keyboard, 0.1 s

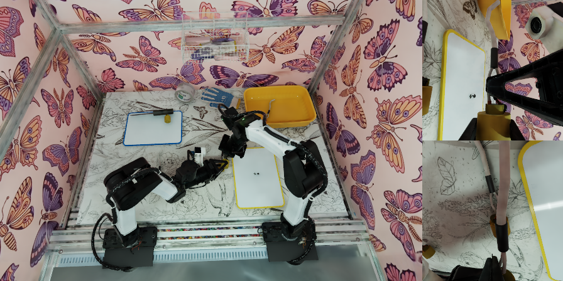R 53 872 445, -30 95 -2, 90 28 -34, 0. L 44 875 404, 85 21 48, 22 -98 4, 31. Camera 974, -1 86 51, 100 1 0

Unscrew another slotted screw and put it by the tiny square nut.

R> i1 q3 L> x31
